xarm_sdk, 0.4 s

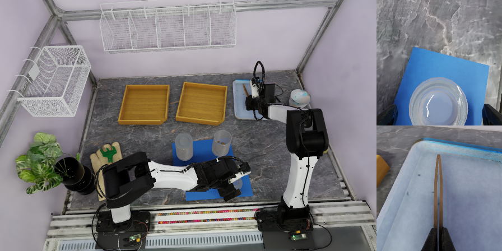R 560 -255 38, 75 13 -64, 16 -99 0, 8. L 143 -123 38, 21 -61 -76, -95 -31 0, 87. Camera -126 38 888, 53 2 -85, 0 -100 -2
right.set_servo_cartesian([560.5, -255.3, 38.1, -179.8, -49.9, 9.2])
right.set_gripper_position(76)
left.set_servo_cartesian([142.6, -123.3, 37.6, -179.7, -40.3, -71.9])
left.set_gripper_position(813)

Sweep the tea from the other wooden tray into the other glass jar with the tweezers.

right.set_servo_cartesian([561.7, -254.1, 24.2, -179.8, -50.2, 9.1])
right.set_gripper_position(0)
left.set_servo_cartesian([145.1, -127.6, 25.4, -179.7, -40.7, -71.9])
left.set_gripper_position(826)
